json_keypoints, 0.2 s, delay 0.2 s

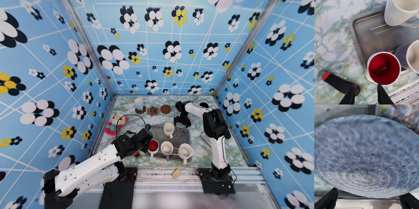R 348 -138 17, -20 2 -98, -12 -99 1, 91. L 165 149 155, 41 -19 -89, -43 -90 -1, 34. Camera -46 67 798, 64 1 -77, 0 -100 -1
{"right": {"points": [372.1, -139.7, 134.8, 354.2, -82.4, 16.9, 341.4, -192.8, 17.6]}, "left": {"points": [115.7, 171.8, 262.1, 153.4, 124.5, 155.0, 176.8, 173.3, 155.4]}}

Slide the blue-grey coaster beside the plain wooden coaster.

{"right": {"points": [374.1, -139.3, 129.4, 356.0, -81.8, 11.6, 342.7, -192.6, 12.4]}, "left": {"points": [115.9, 171.9, 262.2, 153.3, 124.4, 155.0, 177.0, 173.5, 155.4]}}
